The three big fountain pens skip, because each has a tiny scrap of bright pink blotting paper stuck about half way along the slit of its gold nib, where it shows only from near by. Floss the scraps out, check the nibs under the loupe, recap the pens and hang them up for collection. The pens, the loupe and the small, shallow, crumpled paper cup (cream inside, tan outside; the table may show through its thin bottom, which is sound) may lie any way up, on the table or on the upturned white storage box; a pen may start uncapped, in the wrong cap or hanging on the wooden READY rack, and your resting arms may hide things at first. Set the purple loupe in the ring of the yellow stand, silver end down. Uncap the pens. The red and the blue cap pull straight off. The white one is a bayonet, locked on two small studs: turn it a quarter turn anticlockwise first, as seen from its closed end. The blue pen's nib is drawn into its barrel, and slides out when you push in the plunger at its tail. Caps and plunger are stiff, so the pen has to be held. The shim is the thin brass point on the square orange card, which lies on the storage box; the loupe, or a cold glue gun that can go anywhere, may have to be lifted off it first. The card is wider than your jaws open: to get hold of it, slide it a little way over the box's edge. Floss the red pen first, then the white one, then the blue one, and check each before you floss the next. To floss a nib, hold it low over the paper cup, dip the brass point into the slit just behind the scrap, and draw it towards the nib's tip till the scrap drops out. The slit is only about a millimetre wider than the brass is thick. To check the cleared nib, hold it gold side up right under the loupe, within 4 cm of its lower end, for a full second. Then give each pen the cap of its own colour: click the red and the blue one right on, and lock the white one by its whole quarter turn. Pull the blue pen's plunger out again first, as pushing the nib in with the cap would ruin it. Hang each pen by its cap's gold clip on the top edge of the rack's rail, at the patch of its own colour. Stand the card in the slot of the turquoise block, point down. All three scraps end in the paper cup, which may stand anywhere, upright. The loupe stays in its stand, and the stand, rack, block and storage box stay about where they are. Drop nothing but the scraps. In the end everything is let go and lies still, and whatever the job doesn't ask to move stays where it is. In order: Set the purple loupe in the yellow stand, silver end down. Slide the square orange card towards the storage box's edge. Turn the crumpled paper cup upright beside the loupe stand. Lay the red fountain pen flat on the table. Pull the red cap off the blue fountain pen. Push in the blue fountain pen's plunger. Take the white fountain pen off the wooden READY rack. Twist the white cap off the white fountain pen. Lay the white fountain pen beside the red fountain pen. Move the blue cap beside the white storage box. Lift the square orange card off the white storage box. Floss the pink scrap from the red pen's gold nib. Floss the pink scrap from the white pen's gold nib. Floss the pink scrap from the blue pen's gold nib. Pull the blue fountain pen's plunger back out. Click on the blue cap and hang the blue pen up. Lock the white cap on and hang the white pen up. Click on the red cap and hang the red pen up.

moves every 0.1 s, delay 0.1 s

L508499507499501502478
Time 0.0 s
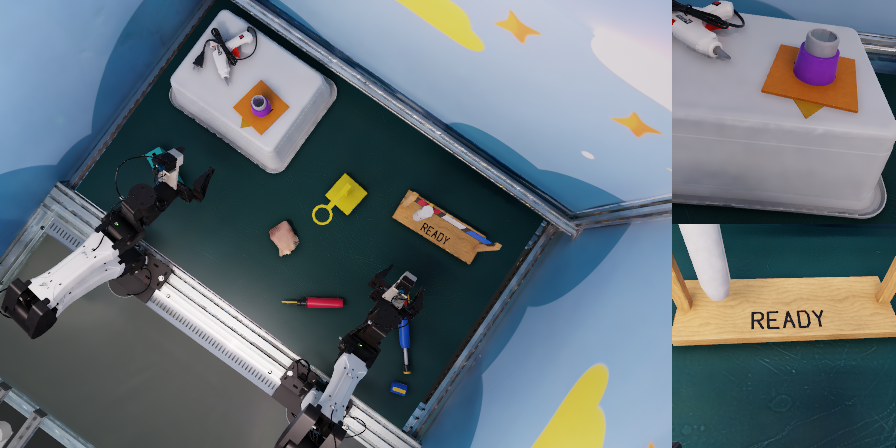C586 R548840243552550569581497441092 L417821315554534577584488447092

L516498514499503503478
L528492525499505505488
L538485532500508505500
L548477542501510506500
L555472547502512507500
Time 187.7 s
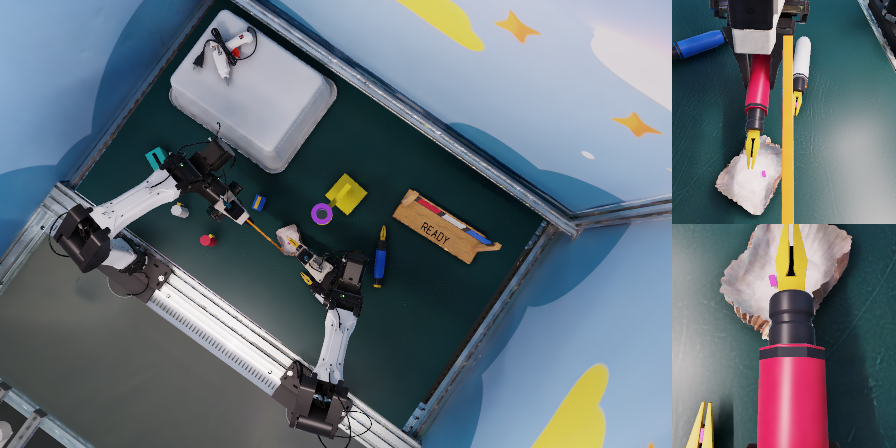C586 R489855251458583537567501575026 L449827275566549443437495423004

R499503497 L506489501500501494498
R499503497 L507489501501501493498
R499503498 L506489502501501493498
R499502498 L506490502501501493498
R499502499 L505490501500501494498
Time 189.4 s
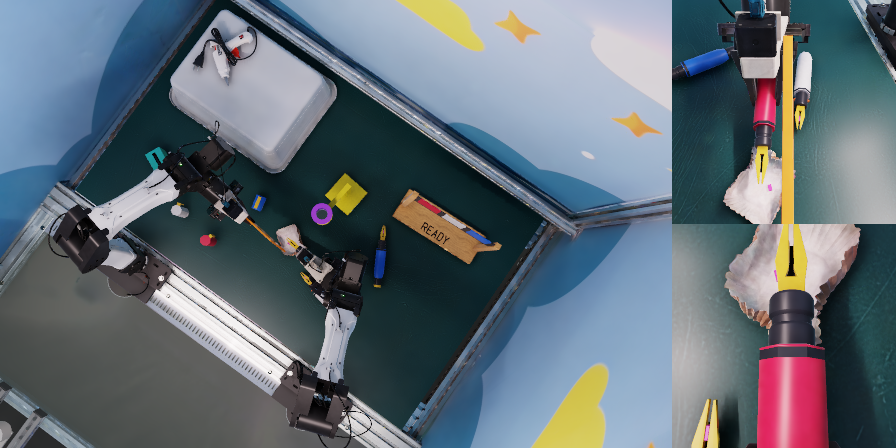C586 R489855250457583535567502575026 L451824275568545442436498423004

hold
hold
R500496501 L501494495502501502498
R500492501 L503487489504502504498
R503485500501501500490 L504475481507503508498
R506477500501503500490 L504467475509504511498
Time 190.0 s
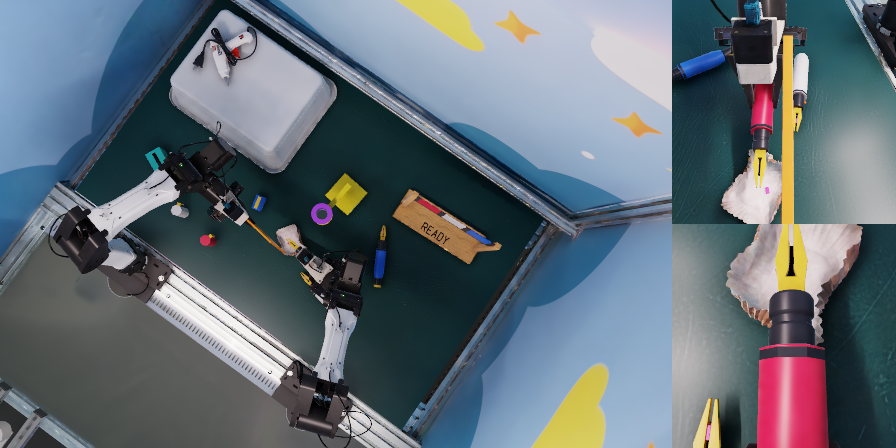C586 R488856250457583535567503575026 L451822274566547441434499425004

R523469499503514501490 L501474480507502511498
R539463499506525502490 L497486488504499510498
R549464500508534503490 L494502496501497510498
R548471499507536504490 L495506499501497508498
R529480512504527503490 L497504501501497505498
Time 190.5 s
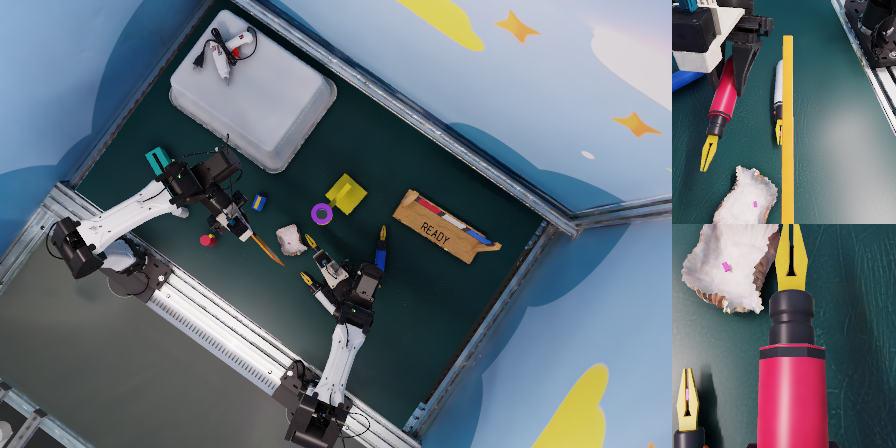C586 R500847248465581548582502557026 L453813267559555442430499428004

R514484525503519502490 L499502501501498503498
R501485536503511500490 L499501501501498502498
R496484543504507499490
R499485538504505498490
R502486529504505498490
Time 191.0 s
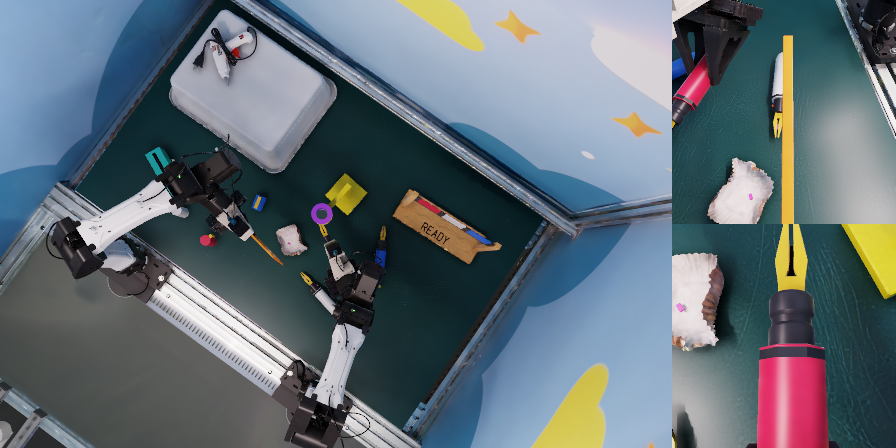C586 R502845255471580553591506541026 L452814267559557443432497427004

R505488519504504498490
R505489514504503498490
R505489512504502498490
R505489512504502497490
R505489512504502497490
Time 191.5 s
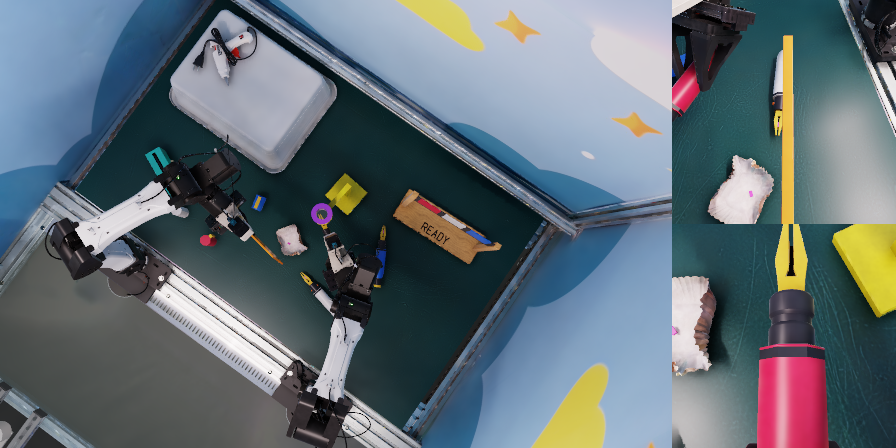C586 R501844259472580554592506539026 L452813267559558443432497427004

R504491510503501498490
R503494506
R501498502
hold
hold
